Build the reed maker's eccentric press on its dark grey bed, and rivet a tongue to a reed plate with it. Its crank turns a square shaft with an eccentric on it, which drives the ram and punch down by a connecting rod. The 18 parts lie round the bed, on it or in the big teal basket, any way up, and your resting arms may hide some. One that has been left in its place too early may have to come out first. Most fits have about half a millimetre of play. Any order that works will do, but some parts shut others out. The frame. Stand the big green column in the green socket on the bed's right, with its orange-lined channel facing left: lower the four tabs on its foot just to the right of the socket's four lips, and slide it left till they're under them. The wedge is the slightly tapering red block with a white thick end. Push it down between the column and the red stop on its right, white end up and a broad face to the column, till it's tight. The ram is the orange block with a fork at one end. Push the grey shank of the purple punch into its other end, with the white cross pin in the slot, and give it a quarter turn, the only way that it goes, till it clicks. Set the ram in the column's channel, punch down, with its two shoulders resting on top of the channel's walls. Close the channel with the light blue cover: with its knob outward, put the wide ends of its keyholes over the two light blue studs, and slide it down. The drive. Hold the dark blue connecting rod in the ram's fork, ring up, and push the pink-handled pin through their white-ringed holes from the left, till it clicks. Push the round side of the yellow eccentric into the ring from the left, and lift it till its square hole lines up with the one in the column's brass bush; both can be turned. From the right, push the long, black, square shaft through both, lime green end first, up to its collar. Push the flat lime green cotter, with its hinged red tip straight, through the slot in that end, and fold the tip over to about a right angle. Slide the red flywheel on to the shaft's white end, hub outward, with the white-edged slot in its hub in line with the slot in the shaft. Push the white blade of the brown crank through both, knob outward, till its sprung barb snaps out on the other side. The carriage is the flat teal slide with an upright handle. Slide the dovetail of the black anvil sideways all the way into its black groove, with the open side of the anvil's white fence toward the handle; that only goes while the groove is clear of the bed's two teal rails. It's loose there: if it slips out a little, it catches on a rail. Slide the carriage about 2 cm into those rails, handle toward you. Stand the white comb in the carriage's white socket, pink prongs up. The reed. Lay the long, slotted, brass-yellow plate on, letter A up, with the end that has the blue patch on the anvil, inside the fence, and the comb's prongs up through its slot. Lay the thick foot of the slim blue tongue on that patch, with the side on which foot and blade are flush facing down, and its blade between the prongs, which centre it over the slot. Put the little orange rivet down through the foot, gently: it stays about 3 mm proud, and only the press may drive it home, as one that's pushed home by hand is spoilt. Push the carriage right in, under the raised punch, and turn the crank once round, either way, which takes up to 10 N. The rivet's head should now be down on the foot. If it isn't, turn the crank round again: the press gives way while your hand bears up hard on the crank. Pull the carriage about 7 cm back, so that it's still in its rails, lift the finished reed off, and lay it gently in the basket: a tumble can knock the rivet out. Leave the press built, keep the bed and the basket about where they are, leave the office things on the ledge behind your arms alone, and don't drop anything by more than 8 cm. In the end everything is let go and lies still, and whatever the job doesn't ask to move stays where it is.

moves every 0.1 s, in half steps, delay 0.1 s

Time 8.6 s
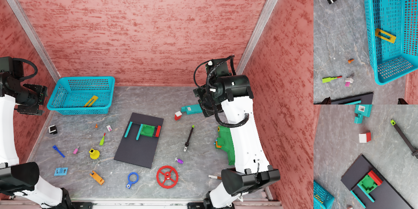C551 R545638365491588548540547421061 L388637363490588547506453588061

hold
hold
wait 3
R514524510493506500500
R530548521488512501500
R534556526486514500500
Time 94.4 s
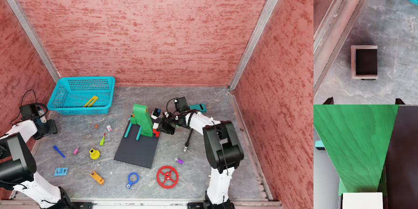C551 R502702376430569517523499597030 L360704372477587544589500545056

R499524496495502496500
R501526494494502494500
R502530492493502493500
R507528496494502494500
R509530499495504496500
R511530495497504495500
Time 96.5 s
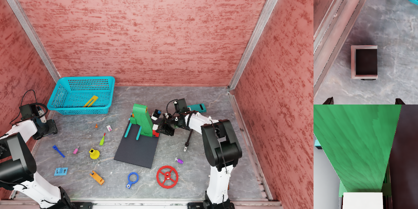C551 R502704376428568515522502597030 L360704372477587544589500545056

R507518496499504488500
R507518496499504488500
R507518496499502488500
R505518497498502489500
R504518495498502489500
R504518495498502489500
R505518497498502489500
R505518497498502489500
R505518497498502489500
R505518497498502489500
R504508499499502496490
R505498504498502501490
R505500504500502500514
R505500504500502500511
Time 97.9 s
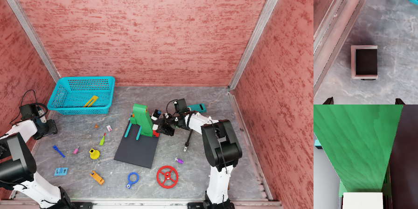C551 R502704376429568515522502597032 L360704372477587544589500545056

R504500502500500500507
R502496506
R501494504
R501494504
R507488500
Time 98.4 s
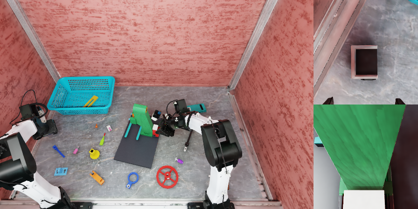C551 R502705375429569515522502597040 L360704372477587544589500545056

R515482497498500501500
R524470493
R534456494
R538442496
R537424497506498506500
R519426500510496508500
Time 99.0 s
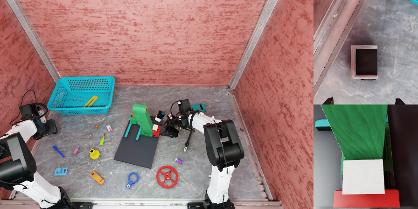C551 R509705374431572513524506597040 L360704372477587544589500545056

R504436499510496508500
R493450497507496507500
R493456500506496508500
R491456501507496507500
R492456503508496509500
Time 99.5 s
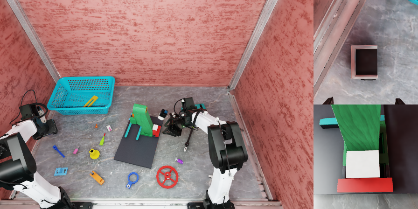C551 R511702374431571513523505597040 L360704372477587544589500545056

R493458504508498509500
R495470503506498506500
R497486502
hold
R502506499
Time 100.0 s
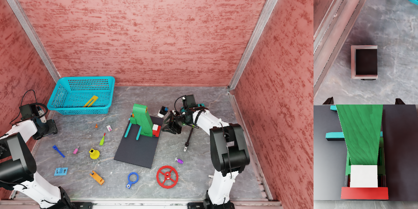C551 R510696374428568515522502598040 L360704372477587544589500545056

R503506501
R503506501
R503506501
R503506501
R502506499
R500504500
R500504500
R500504500
R513502520493516493500 L493520512
R526500540487530487500 L487538523503500501500
R539498558483542482500 L483546528
R546502566481550479500 L483540528
R551514560478552478500 L484526527507500503500
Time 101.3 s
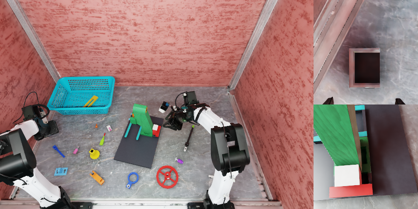C551 R513692381434572522535503594040 L359710374478588542589500546056

R554520556477554479500 L486520526507500503500
R556520556480556480500 L488520525506500501500
R559520560481558482500 L488520522
R560520558483558482500 L490514521
R560522558485560484500 L490506521507500503500
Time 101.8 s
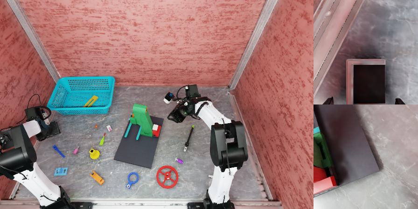C551 R521692392449580533561507579040 L358716376478588542589500546056

R562524557487560484500 L490500518507500503495
R562526557490560485500 L492496517507500503495
R565528558493560486500 L494496513504500502491
R567528559494560487500 L493498512504500502491
R551522548498546489500 L495498511504500502491
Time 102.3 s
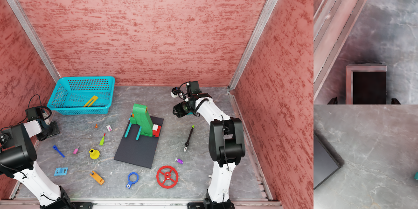C551 R531696400467585540583507555040 L357716377478587544589500546045

R547518546501544490500 L497500509503500501491
R543514543503540491500 L497498507503500501491
R541512545506540491500 L498498504500500500491
R535510542506532491500 L499498503500500500491
R533510538506528494500 L500500500500500500491
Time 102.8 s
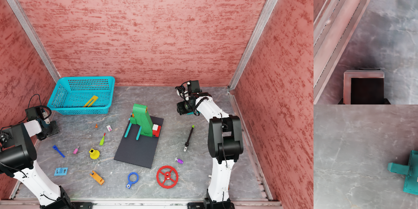C551 R537698404479587544593504537040 L357716378477587545589500546033

R530506538506526494500 L502500499500500500495
R530506535506524494500 L502500499500500500495
R529506533507524493500 L502500499500500500495
R526508533507522493500 L502500499500500500506
R526508533507522493500
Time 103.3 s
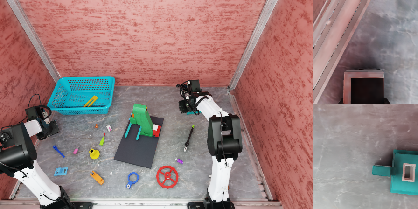C551 R540699407485588546596503527040 L357716379477587545589500546033

R523508531507518496500
R519504528507516496500
R517502525507512496500
R513500523508510494500
R510502522507508496500
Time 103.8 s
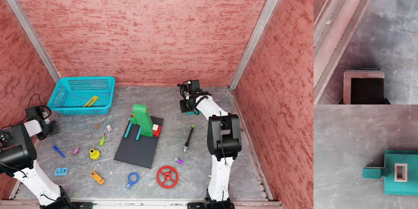C551 R542700408488588546598502522040 L357716379477587545589500546033

R512502521507508496500
R509504518505506497500
R506502513503504498500
R503498508
R501496504
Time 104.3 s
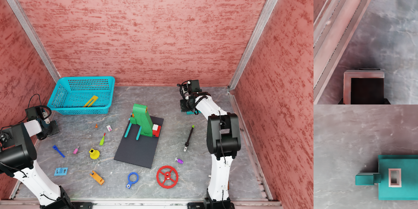C551 R543700411491587549598500519040 L357716379477587545589500546033

hold
hold
hold
R492518510
R488532518500498500500
R485538522
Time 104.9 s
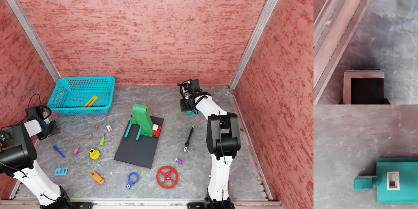C551 R543701412491586550598500518040 L357716379477587545589500546033

R487538516
R489530517
R490520518
R492518517
R492518513
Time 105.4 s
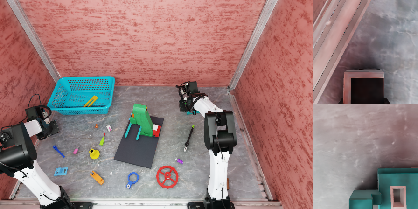C551 R542708416491587549598500518040 L357716379477586545589500546033

R491518508
R491518508
R491516508
R491514508
R492512506
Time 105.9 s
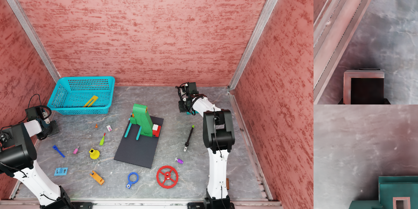C551 R542711417491587549598500518040 L357716379477586545589500546033

R492508503500498500487
R493506500500498500487
R492504498500498500493
R492504498
R492504498
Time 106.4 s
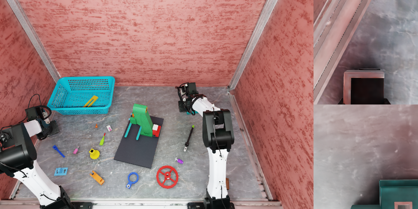C551 R542711418491586550598500518028 L357716379477586545589500546033

R493504497
R493504497499498498473
R493504497499498498473
R495504496499498498480
R496504498498498501480
R498504497498498501480
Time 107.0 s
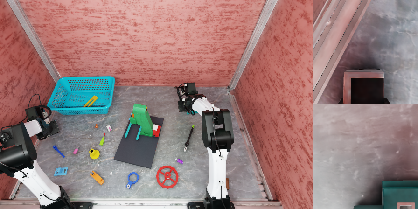C551 R541711418491586550598500519022 L357716378477586545589500546033

R498504497
R498504497
R498504497
R498504497
R498504497
R498504497
R498504497
R498504497
R499504498
R499504498
R499504498
R499504498
R501504497
R501478494
R501454490
R488428460500494500490
R475404430502490499490
R468402408504488499490
R467402407509488499490
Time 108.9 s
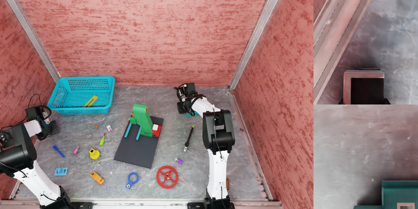C551 R538709409488589544597502523022 L357716378477586545589500546033

R473410419514488500490
R487428448515492497490
R487440448515492497490
R485444445515490497490
R479442428515488497490
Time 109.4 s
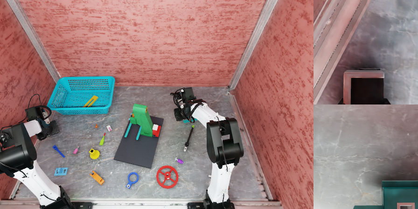C551 R532704393484590541595503531022 L357716378477586545589500546033

R482436452519492500490
R480434456519492500490
R478440452519490500490
R474446436516488499490
R482448452516492499490
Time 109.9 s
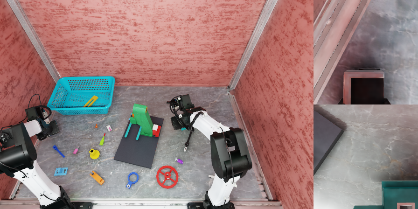C551 R526701379480590540592503540022 L357716378477586545589500546033

R479446454517492501490
R479450449514492500490
R470456433513488498490
R480456451513492498490
R478456452513494498490
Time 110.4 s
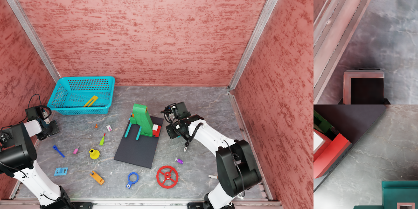C551 R518697366475589538586503550022 L357716378477586545589500546033

R477458451512494499490
R468460437512492499490
R480462451512496499490
R479460457512496499490
R474462457512494499490
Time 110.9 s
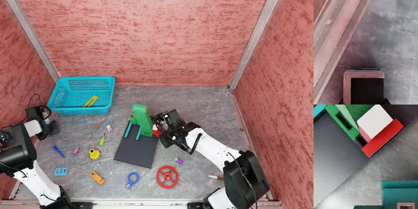C551 R510694355470588536581503559022 L357716378477586545589500546033

R462460446512490499490
R475464459512494499490
R473462463512494499490
R470462465512494499490
R455460458513490501490
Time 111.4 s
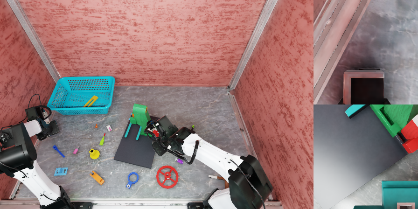C551 R500693344468589532573502568022 L357716378477586545589500546033

R462456472512492504490
R457450483514492507490
R448448486516492506490
R431448479516486506490
R442456485513488506490
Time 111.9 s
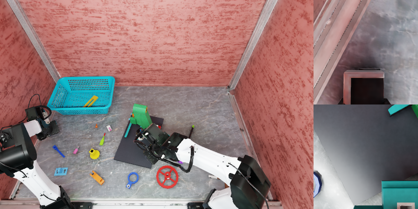C551 R489690334463589527562503578022 L357716378477587545589500546033

R445468489512488507490
R442472488512486507490
R426472482512480507490
R433468489514484510490
R430472496515480512490
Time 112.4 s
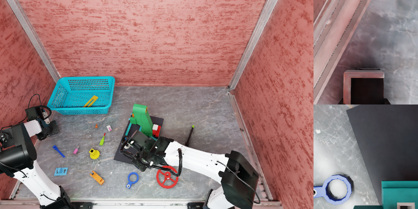C551 R477692326461590520551503586022 L357716378477587545589500546033

R427480498515476512490
R412488494513470513490
R408500499514468514490
R416502507513470516490
R427500517513474516490
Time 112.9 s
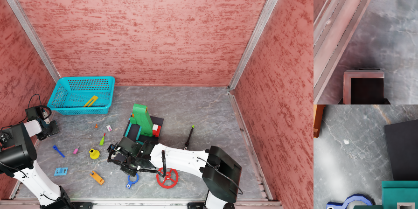C551 R465699322458590512535503594022 L357716378477587545589500546033

R434490520514478517490
R449484524514484517490
R461480528514490517490
R472480530513494516490
R478480532513498513490
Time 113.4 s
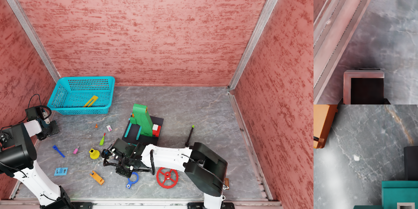C551 R459705322455589508524504597022 L357716378477587545589500546033

R481482529512498511490
R485486532511500509490
R488488532511502509490
R489488534510502508490
R491484530508502509490
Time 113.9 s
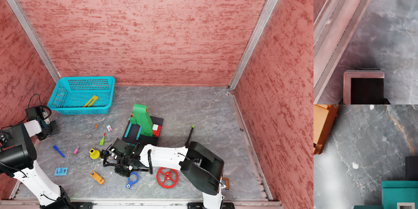C551 R457707324454588508522503598022 L357716378477587545589500546033

R495482525507502507490
R495482522507504507490
R496482519506504506490
R496482519506504506490
R496482519506504506490
R498482518506504506490
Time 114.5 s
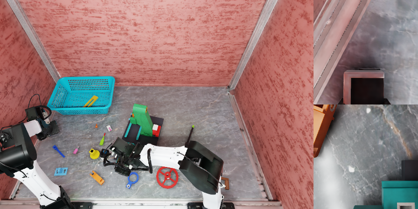C551 R457707325453588508522502598022 L357716378477587545589500546033

R496482515506502506490
R495484511506502506490
R496484508505500504490
R499486506
R499488503
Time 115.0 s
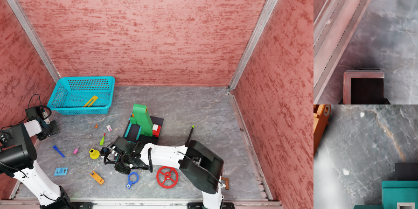C551 R457707327452587510522501597022 L357716378477587545589500546033

R499488503
R499488503
R498488501
R498490501
R498492501
